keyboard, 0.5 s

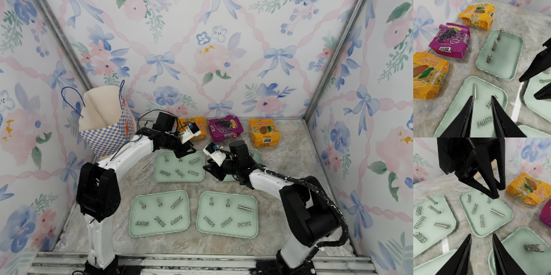R -19 748 479, -77 50 41, 50 5 87, 35. L -87 730 554, 63 72 29, 43 -1 -90, 30. Camera 878, -3 76 64, 100 3 0

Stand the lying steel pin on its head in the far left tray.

R> a14 r6 s17 i4 q2 j7 x5 L> d2 f12 w8 k5 q2 j10
